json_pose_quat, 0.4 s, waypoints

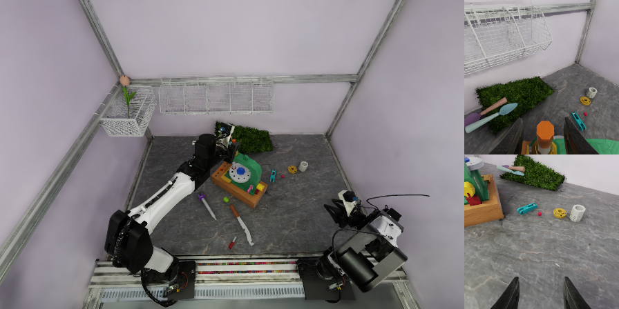R 220 -363 130, 79 46 -41, 51 -86 1, 42. L 410 45 319, 78 -57 -26, -59 -81 1, 40. Camera -113 59 888, 63 -1 -78, -2 -100 0
{"right": {"position": [0.220, -0.363, 0.130], "rotation": [0.139, -0.810, -0.222, -0.525], "gripper": 0.042}, "left": {"position": [0.410, 0.045, 0.319], "rotation": [0.190, 0.756, -0.244, 0.577], "gripper": 0.040}}

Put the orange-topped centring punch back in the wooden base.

{"right": {"position": [0.220, -0.362, 0.130], "rotation": [0.140, -0.810, -0.222, -0.524], "gripper": 0.043}, "left": {"position": [0.411, 0.044, 0.318], "rotation": [0.194, 0.756, -0.245, 0.575], "gripper": 0.028}}
